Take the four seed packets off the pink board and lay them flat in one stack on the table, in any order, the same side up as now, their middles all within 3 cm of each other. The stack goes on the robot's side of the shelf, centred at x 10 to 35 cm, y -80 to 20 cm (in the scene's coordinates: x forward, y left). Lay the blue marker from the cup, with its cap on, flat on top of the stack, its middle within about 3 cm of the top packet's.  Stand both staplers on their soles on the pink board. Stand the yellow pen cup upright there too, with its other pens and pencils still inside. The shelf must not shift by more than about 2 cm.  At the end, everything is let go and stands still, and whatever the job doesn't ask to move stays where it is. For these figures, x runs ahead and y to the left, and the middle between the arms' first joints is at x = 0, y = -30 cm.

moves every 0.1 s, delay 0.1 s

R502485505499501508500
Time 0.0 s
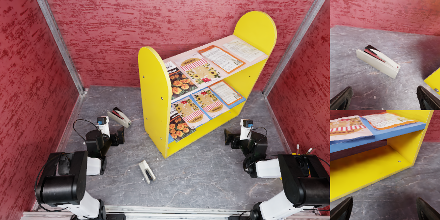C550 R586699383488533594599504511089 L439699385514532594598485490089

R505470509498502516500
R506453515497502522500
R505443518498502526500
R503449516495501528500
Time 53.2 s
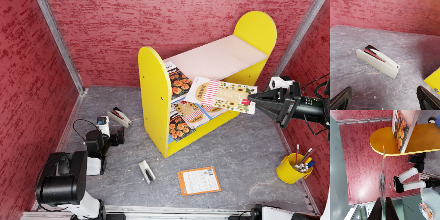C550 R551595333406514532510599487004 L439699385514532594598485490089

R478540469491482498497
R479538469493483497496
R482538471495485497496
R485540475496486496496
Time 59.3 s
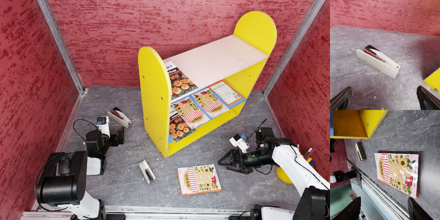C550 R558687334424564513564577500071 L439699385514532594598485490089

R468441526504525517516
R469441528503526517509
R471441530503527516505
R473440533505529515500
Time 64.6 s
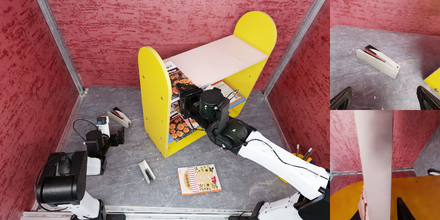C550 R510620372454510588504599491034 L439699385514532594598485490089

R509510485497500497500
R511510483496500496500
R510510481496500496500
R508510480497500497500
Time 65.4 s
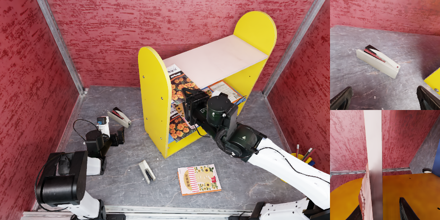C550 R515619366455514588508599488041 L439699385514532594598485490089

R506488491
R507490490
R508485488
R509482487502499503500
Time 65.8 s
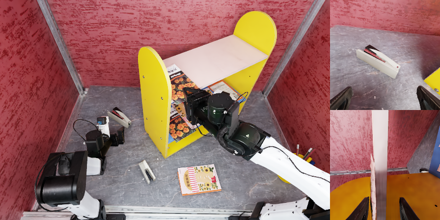C550 R516620365455517588510598486041 L439699385514532594598485490089

R507483489502499504500
R504485491502499503500
R502489493501499503500
R501490494
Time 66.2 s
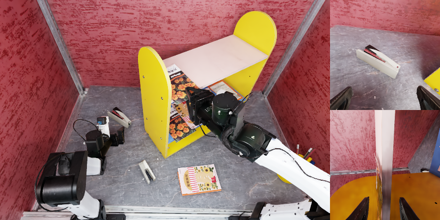C550 R518618364455516588509599487041 L439699385514532594598485490089

R501489494
R501489494501499503500
R501489494501499503500
R501489496501500503500
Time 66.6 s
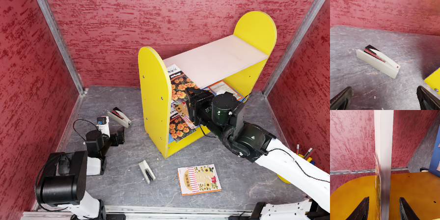C550 R517618363455516588509599487041 L439699385514532594598485490089

R501491497
R501493499
R501496500
R501498501
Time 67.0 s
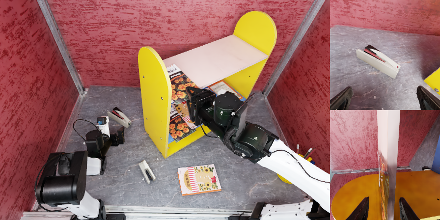C550 R518616362454515588507599487041 L439699385514532594598485490089

hold
hold
hold
hold
R501494500500500500476
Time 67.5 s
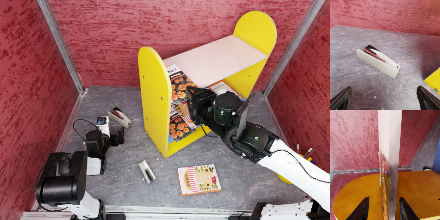C550 R518616362454514588507599487041 L439699385514532594598485490089

R501488499500500500476
R501490499501500500469
R499498500500500499482
R497508502499500497495
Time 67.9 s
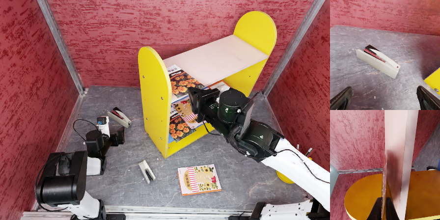C550 R519611362454512588505599489004 L439699385514532594598485490089

R497508502499500497500
R497507502
R497507502
R501485495
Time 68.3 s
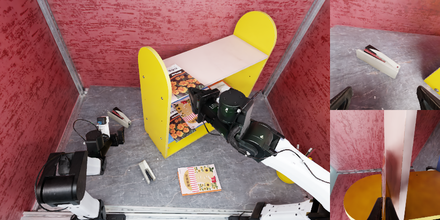C550 R519611362454513588505599489004 L439699385514532594598485490089

R506462488
R506463488
R506479492
R502508498497500496496
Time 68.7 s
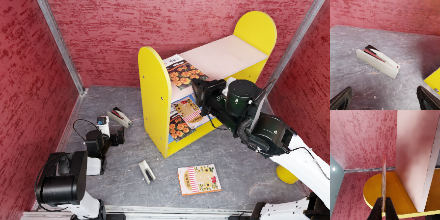C550 R520597358454509588502600492004 L439699385514532594598485490089

R498517501496500494496
R497512501497500496496
R497509501498500497496
R497507501
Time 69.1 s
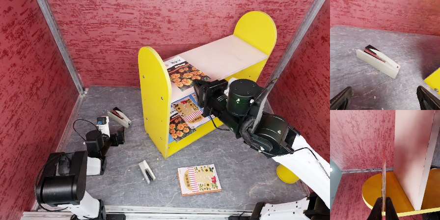C550 R520601359455513588506599488004 L439699385514532594598485490089

R498503501
hold
hold
R518488498502496499496
R538474496504492498496
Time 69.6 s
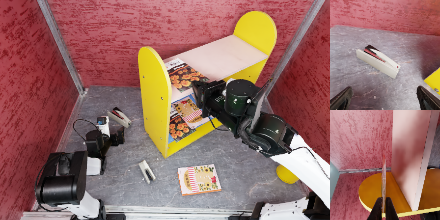C550 R520602359454515588508599488004 L439699385514532594598485490089

R555460493506488498496
R563446485508485500496
R557442477509481500496
R549450474507478498496
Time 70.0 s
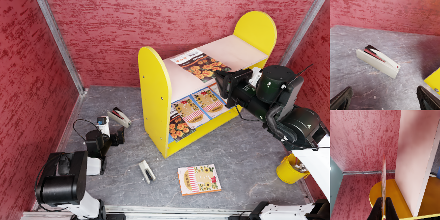C550 R543588361452510587509599494004 L439699385514532594598485490089

R535467475505476496496
R524479476502475495496
R508493479499476495496
R504496476499475496496
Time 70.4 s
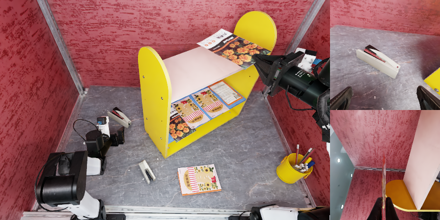C550 R559577358443506582512599501004 L439699385514532594598485490089

R506497472500474497496
R506501466501473498496
R501505462501472498496
R488517457500470498496
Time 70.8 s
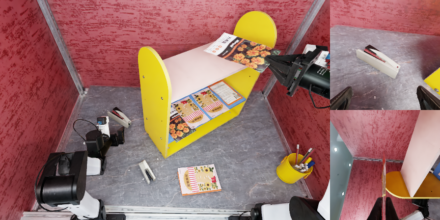C550 R565578354431509572515599502004 L439699385514532594598485490089

R482525455499469498496
R478532457498471498496
R478533458499475499497
R478534460499478500497
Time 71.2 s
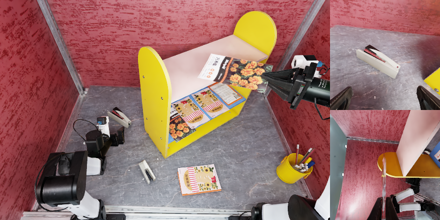C550 R561587345415514552517599502004 L439699385514532594598485490089

R477533460499480500497
R475530459500480500496
R476530461500480500496
R483520470501485501496
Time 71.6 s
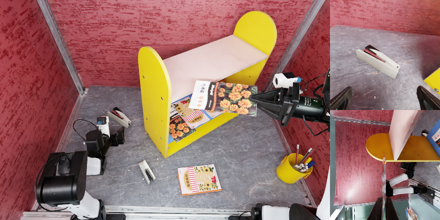C550 R554600336408518535519598500004 L439699385514532594598485490089

R485520472501486501496
R484522470500486502496
R481527466499484502496
R486517472500487503496
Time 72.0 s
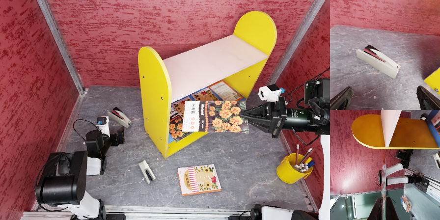C550 R550610330405521522522598500004 L439699385514532594598485490089

R488518476501489502496
R488523478500489502496
R487529477499488502496
R490531481500489501496
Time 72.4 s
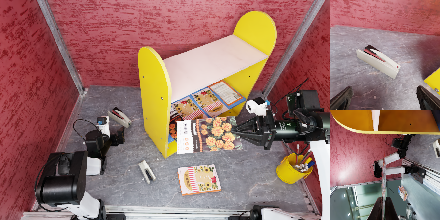C550 R546619324403523509523597498004 L439699385514532594598485490089

R492533486502491500496
R494532488502492500496
R497534491502493499496
R499534495503494499496
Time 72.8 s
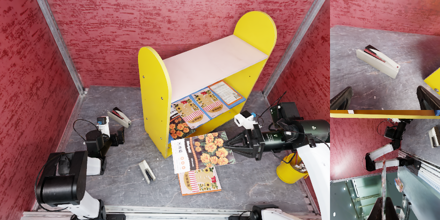C550 R544632321403525500525597498004 L439699385514532594598485490089

R500535496502495499496
R502537499502497499496
R504537502503498498496
R505537505503499498496
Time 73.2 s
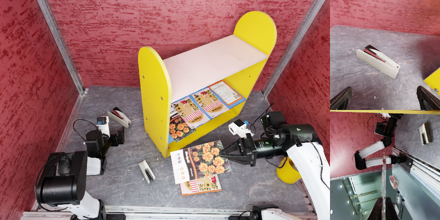C550 R544646320405529496529596498004 L439699385514532594598485490089

R508537508503500498496
R510538512502502498496
R511539513502503498496
R508527509503502499496
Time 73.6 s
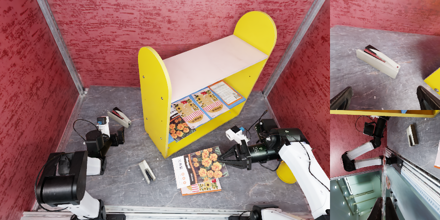C550 R547659323406534496534594499004 L439699385514532594598485490089

R508526509503502499496
R508529511503502499496
R510537513501503498496
R508528510
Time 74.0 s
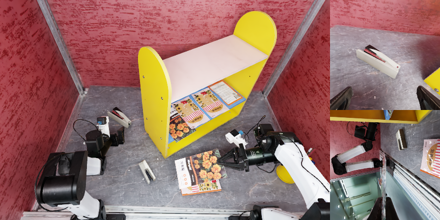C550 R549670326407538498538593500004 L439699385514532594598485490089

R508527510501503499496
R508529511502503499496
R508534510501503499496
R507538510
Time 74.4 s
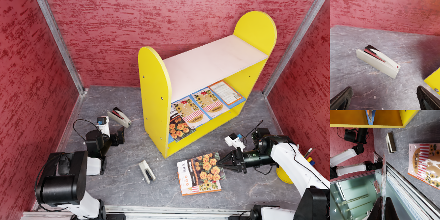C550 R551681329409541499541591499004 L439699385514532594598485490089

R507539509502502500496
R505529508
R504528506502502501496
R502529506503502501496
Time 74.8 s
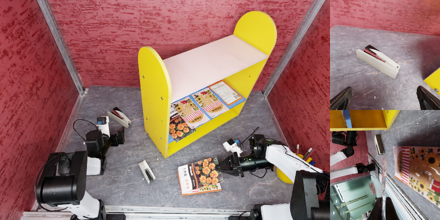C550 R553692330410543500543590499004 L439699385514532594598485490089

R502533503501502495517
R503532503500502488517
R506527505501503483531
R507525503500503481519
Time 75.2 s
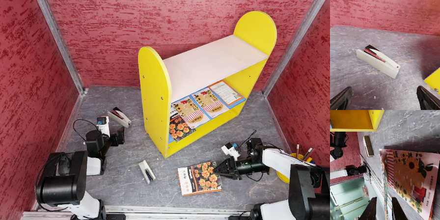C550 R554703331415552500552585501028 L439699385514532594598485490089

R518517502499503482518
R524510501498503484509
R522504500498503489505
R526488499498502492514
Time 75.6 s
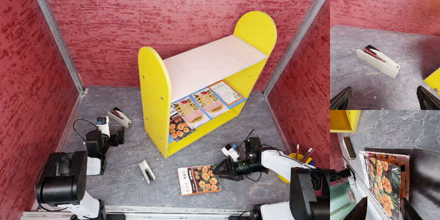C550 R559709332425567502567575500046 L439699385514532594598485490089

R530474496498501495513
R523474496498500497507
R511481491
R500490486496498501500
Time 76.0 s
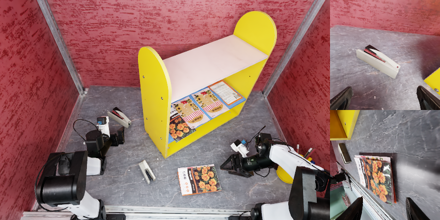C550 R567704334430571505571570500059 L439699385514532594598485490089

R498493488496499502500
R498492492497500503500
R498493494498501503500
R498493496498501503500
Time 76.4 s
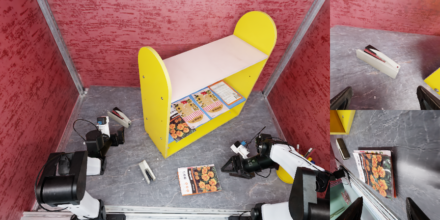C550 R567704331430572501572570500059 L439699385514532594598485490089

R498494499
R498495500
R498496502
R499497503
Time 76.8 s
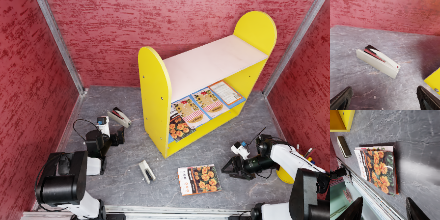C550 R566703330429571500571571498059 L439699385514532594598485490089

R499499503
R500499502
hold
hold
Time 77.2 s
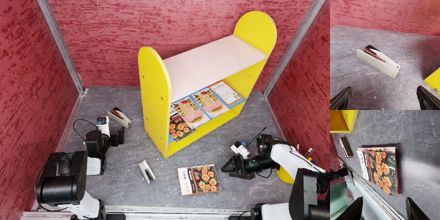C550 R566702331428570501570572499059 L439699385514532594598485490089

hold
R492498499507496500500 L500501511494496500500
R485495498515493501500 L500501522487491499500
R478493497521490502500 L500501531482488499500
R475494494522488503500 L496505532478484499500
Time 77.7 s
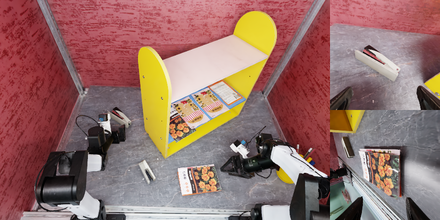C550 R563700330428569506569571511059 L441696392512536592599484494089

R475496496522488503500 L493517526474482499500
R475496497522488503500 L492527521470481499500
R475496498523488503505 L492529516469481500500
R475495500524489504505 L493526513469481500500
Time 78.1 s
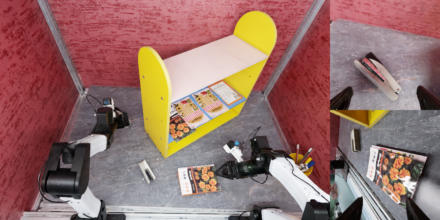C550 R556698328425566510564567537062 L441695404500553585598484511089

R475495501524489504500 L494523509470481501495
R475494501524489504500 L496523504470481501495
R475493502524489503500 L497523498470481502500
R475493503525490503500 L498523493470481503500
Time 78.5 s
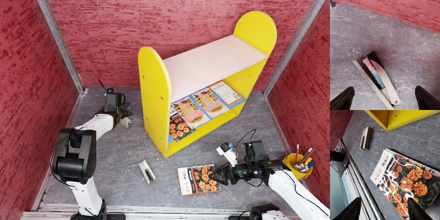C550 R548695326421560514555559560064 L442696412489570570595487528084

R476493504526490503500 L498521488470482504500
R477494506526491503500 L499520484470482504500
R479493507527492502505 L500519480470482505500
R482494507526493502505 L500518476471482505500
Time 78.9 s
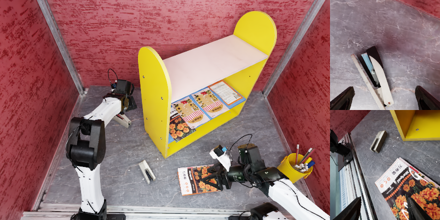C550 R540693324416553515542545579066 L445698416479583551590495543084

R487494508522496502500 L497517474475486506500
R490495509521496502500 L493516472480490505500
R491496508520496501500 L490513474486493505500
R490497506520495501500 L491510480490495505500
